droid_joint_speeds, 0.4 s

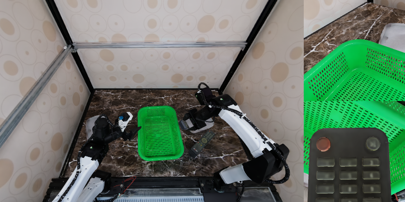R joints 22 84 85 -77 -26 86, 245 -128 239, 5 49 -87, -86 -42 -29, 47. L joints -14 43 32 -6 34 15, 251 146 256, 63 -74 -25, -77 -63 -9, 74. Camera -129 65 881, 65 -1 -76, -1 -100 1

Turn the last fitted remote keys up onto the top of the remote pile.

[-0.06, -0.23, -0.13, -0.11, 0.44, -0.19, 0.98, 0.24, -0.05, 0.12, -0.46, -0.04, 0.11, 0.19]
